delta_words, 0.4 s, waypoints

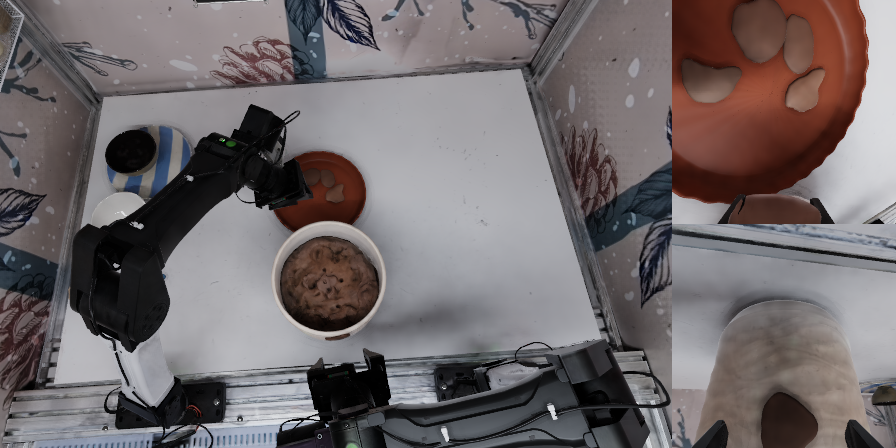R 4 688 28, -11 81 58, -98 1 -20, 66. L -83 744 349, 46 88 9, 87 -47 15, 37. Camera 840, -1 93 36, 100 1 0

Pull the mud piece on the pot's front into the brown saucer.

R right 1 tipright 1 open 1 L down 7 near 7 tipnear 2 cw 1 close 6
